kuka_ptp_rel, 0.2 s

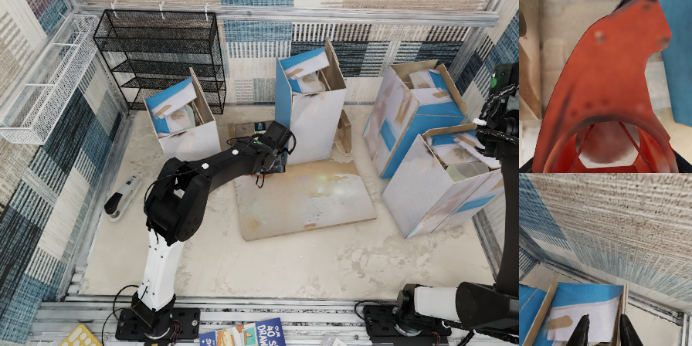R joints -9 74 102 -73 44 43, 255 -466 391, 37 -77 -52, -92 -37 -10, 26. L joints -37 122 94 -35 -21 -37, 442 41 60, 54 2 -84, 7 -100 2, 82. Camera -138 40 861, 56 1 -83, -1 -100 -2

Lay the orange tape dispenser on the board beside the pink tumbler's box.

R: GRIP(25.9)
L: PTP_REL {A1 -0.02, A2 0.31, A3 -0.16, A4 0.54, A5 0.08, A6 -0.01}
L: GRIP(41.1)
